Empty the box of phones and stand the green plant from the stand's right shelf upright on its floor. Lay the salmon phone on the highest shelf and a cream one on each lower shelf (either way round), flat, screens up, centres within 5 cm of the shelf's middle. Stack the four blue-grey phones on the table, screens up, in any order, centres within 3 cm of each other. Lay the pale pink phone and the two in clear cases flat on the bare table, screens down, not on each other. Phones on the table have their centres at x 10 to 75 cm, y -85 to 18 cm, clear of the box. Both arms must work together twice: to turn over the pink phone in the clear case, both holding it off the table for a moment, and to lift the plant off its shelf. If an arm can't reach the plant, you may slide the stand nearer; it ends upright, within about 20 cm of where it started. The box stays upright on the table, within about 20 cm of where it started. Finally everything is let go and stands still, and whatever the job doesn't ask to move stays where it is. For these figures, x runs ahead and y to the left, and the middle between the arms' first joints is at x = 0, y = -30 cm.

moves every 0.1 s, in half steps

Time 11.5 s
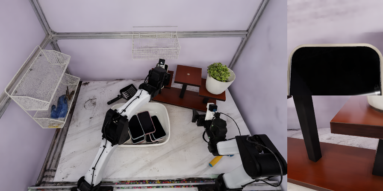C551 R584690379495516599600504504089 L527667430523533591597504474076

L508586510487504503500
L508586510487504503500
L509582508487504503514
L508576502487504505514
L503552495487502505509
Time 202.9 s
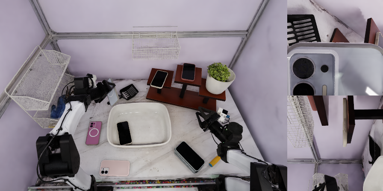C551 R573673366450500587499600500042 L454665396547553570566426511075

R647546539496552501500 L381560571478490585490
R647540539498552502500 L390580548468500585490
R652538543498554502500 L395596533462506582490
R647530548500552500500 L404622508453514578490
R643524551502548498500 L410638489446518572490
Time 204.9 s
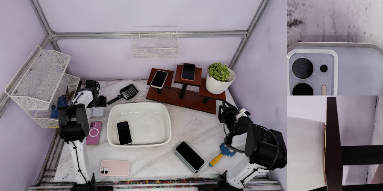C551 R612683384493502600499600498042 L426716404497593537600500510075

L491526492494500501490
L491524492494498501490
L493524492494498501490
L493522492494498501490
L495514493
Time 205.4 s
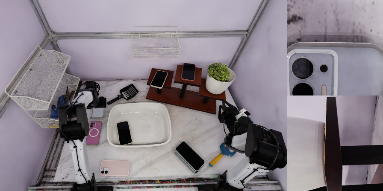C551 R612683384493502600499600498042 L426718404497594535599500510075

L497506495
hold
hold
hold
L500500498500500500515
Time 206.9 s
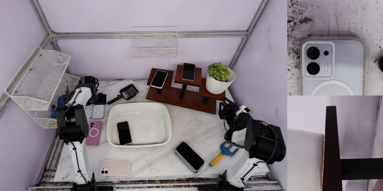C551 R615683391494501600499600499031 L428705402495593535600502509088

R505504524498500502460 L606342443509522504500
R500506510496500501481 L604364422508526500500
R500510508495500503485 L592382405507528497500
R500510508495500503485 L550394388512534484500
R500510508495500503485 L521396380516540471500
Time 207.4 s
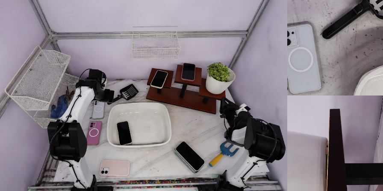C551 R615683392494500600500600500016 L444678387504589545600501491088

R490510492495510503490 L497396387531546460500
R478510477495518503490 L484394403542548456500
R468510460495524505490 L516398415556552459500
R462510447495524505490 L550396427567556465500
R465508443495522505490 L590396431574556469500
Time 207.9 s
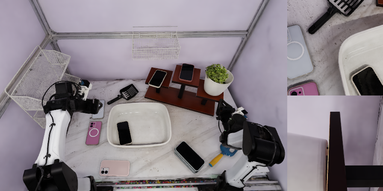C551 R610683387504501600501600499016 L440662366532571563594485470088

R469508444495522505490 L609388437580556470500
R468508446495522505490 L599388449579554466500
R468508446495522503490 L580388460577554463500
R468508446497522503490 L554394467571556464500
R468506448497522503490 L533398462564558467500
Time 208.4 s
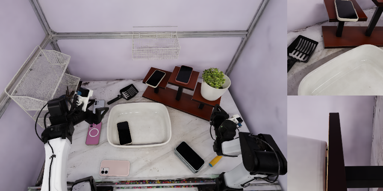C551 R601683378516502599500600498016 L452648356560532573580487441088

R468506448497522503490 L523408458556554475500
R468506448497522503490 L521420451549552482500
R468506450497522503490 L526442456535542489500
R467504452498524502490 L524458466524532495500
R467504452498524502490 L521470476515522497500
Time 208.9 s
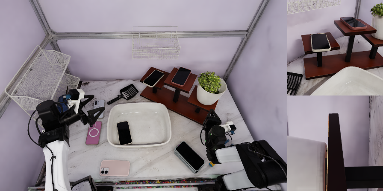C551 R592683370528502596500600498017 L452639352575511565566494425088

R467504452500524502490 L516480481511516498500
R469504455500522502490 L512484484506512499500
R470504457500522500490 L511488486504510499500
R475504462500518500490 L508490490504506499500
R478504467500514500490 L506490493
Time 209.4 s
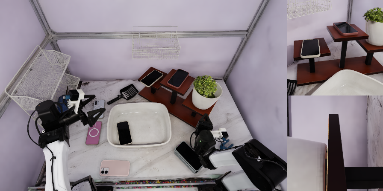C551 R582683362537502593500600498016 L454637350578508562562496422088

R480504471500512500490 L503494497
R479506473500510500490
R488506481498508500490 L499504504
R497506487 L499504504
R502504492 L499504504
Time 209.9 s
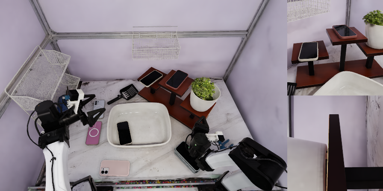C551 R579683359541502591500600498016 L454636350579507561561497421088

R501504494 L499504504
R503506497 L497504503
R503504497 L497504503
R503504497498500500526 L498504502
R503504497498500500526 L500504502
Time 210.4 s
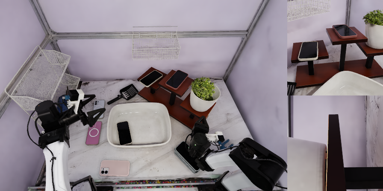C551 R578683359542502591500600497030 L454636350579507561561497421088

R503504497500500500521
R504498499
R502496498
R502494500
R487492485
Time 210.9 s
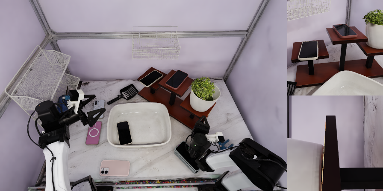C551 R579684358542503591500600497041 L454637350579507561562496421088

R474492470
R466494460
R474492458
R492494472500506500500
R503496484500508498500
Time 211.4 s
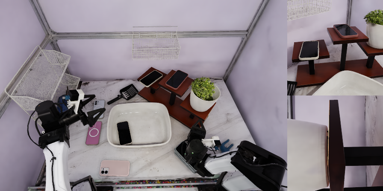C551 R572683352539502592499600499041 L454637350578507562562496422088

R509498494498506498500
R505502497
R502502498
hold
hold
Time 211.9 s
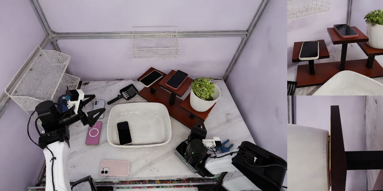C551 R573682352541502591499600499041 L454637350578507562562496422088

hold
hold
hold
R493484494492490488500 L543504507497506505500
R486468489487480477500 L586510516494510509500
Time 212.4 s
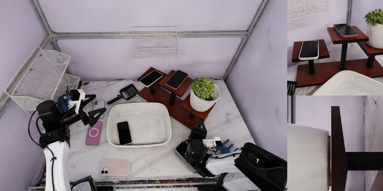C551 R573681351540502591501600497041 L457637351580509560560496420088

R485458483479468463500 L633516520489512512500
R482470480468458448500 L646514525490508516500
R486494481459452432491 L647510531492500519500
R488512481453448423491 L645508539492494521500
R491522492448446417486 L642512542492490521500
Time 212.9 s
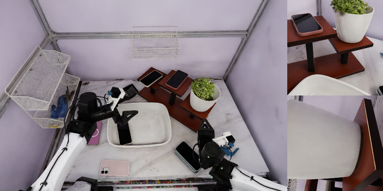C551 R575670346520505598525596490031 L492643352587522544546496411088

R498520498446444417491 L642512544492488519500
R501516506443440420487 L642512544494488517500
R500512508442436426491 L644510543494490517500
R501500515444432437488 L647504539497490516500
R496490518448426446493 L650504536497490514500
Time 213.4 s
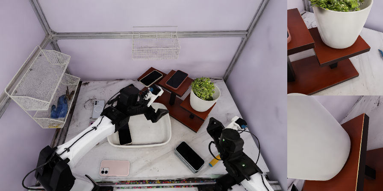C551 R584667349506531595567570473010 L526649357584536540544496410088

R501482525452420455489 L643512539498490512500
R504474529457414462492 L636520543498490510500
R513470535463406470500 L607524547499490506500
R518468541469398473500 L580522546500492502500
R519478545478394479500 L542506531502492498500
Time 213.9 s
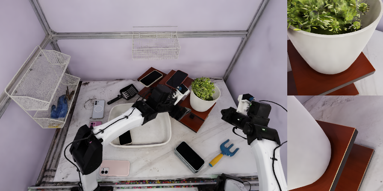C551 R598664359483562576589544484000 L550658363581544540546497411088

R517484546483390482500 L520488521503494497500
R505490552493392484500 L510474508505496495500
R499486561501394486500 L509470504506498493500
R476490577506406489500 L510472502503500495500
R460494590508418491500 L510474502503500495500
